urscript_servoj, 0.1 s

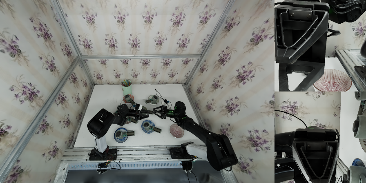R joints 12 70 30 22 -61 72, 256 -88 214, 24 96 -16, 0 -16 -99, 45. L joints -33 105 38 78 65 -11, 235 -31 206, -14 -99 7, -99 15 2, 31. Camera -122 58 896, 65 -2 -76, -2 -100 1
servoj([0.2149, 1.2291, 0.5151, 0.3803, -1.0635, 1.2518]) # right
rq_move(127) # right
servoj([-0.5803, 1.8391, 0.6655, 1.3542, 1.1362, -0.1919]) # left
rq_move(167) # left

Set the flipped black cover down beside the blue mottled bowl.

servoj([0.1380, 1.2160, 0.6953, -0.1637, -0.9818, 0.9094]) # right
rq_move(124) # right
servoj([-0.6108, 1.7514, 0.6784, 1.0463, 1.0560, -0.0614]) # left
rq_move(255) # left
